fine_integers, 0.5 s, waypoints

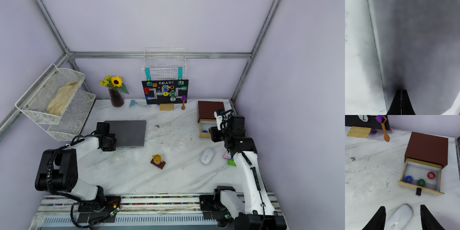R 296 -285 234, 72 15 -67, 20 -98 0, 47. L 331 304 28, 42 -1 -91, 91 1 42, 0. Camera -130 -54 881, 63 -1 -78, -1 -100 1
29602,-28509,23360,-27871,-2828,-12326,4663,33148,30359,2791,19698,19901,4224,0

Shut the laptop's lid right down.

29578,-28481,23339,-27863,-2835,-12303,4638,33590,30297,3214,19531,19745,4475,0
